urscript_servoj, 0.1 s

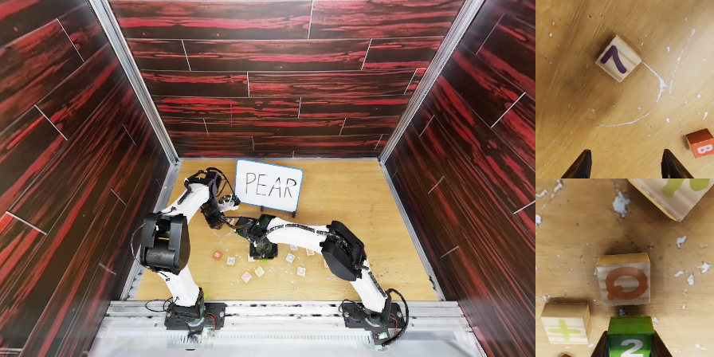R joints 62 126 99 -61 -1 61, 192 73 28, -2 2 -100, 3 -100 -2, 29. L joints -7 102 75 -62 0 51, 318 270 74, -1 1 -100, -84 -55 0, 52. Camera -112 55 891, 63 0 -78, 0 -100 0
servoj([1.0769, 2.2030, 1.7282, -1.0711, -0.0133, 1.0702]) # right
rq_move(177) # right
servoj([-0.1188, 1.7777, 1.3049, -1.0862, 0.0046, 0.8856]) # left
rq_move(115) # left

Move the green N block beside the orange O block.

servoj([1.0791, 2.2306, 1.7439, -1.0736, 0.0073, 1.0891]) # right
rq_move(255) # right
